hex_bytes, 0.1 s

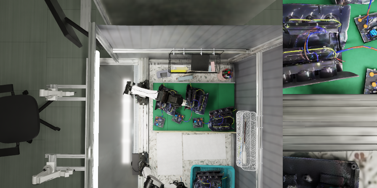R 248 1948 -749, 1 89 -45, -100 2 1, 56. L 278 1715 -19, 67 72 -18, -26 0 -97, 24. Camera 1993, -2 100 3, 100 2 0

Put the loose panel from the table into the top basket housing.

7FC806804800800800608800800800800800800BC0
